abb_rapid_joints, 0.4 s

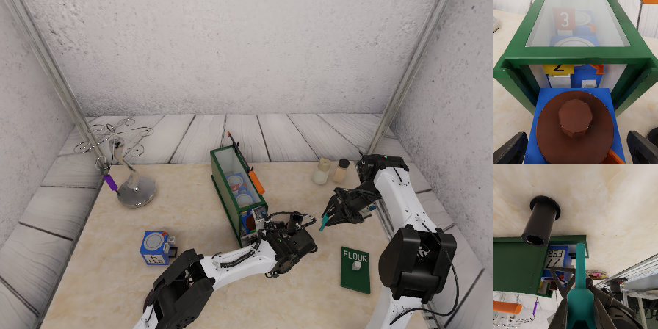R joints -8 112 106 -92 -33 68, 347 -268 184, -3 56 -83, -98 -16 -7, 23. L joints -62 134 109 -49 -60 -73, 365 -60 104, 83 29 -48, 34 -94 2, 93. Camera -75 5 863, 69 -4 -72, -4 -100 2
T_ROB_R: MoveAbsJ [-8.5,112.0,106.0,-92.2,-32.7,68.4], vmax, fine, tool0;
T_ROB_R: g_MoveTo 22.8;
T_ROB_L: MoveAbsJ [-61.5,134.1,109.0,-49.1,-59.9,-72.8], vmax, fine, tool0;
T_ROB_L: g_MoveTo 93.3;

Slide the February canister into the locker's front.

T_ROB_R: MoveAbsJ [-8.4,112.1,105.9,-94.3,-32.8,68.1], vmax, fine, tool0;
T_ROB_R: g_MoveTo 0.0;
T_ROB_L: MoveAbsJ [-61.8,134.3,108.5,-49.2,-60.2,-73.0], vmax, fine, tool0;
T_ROB_L: g_MoveTo 94.0;
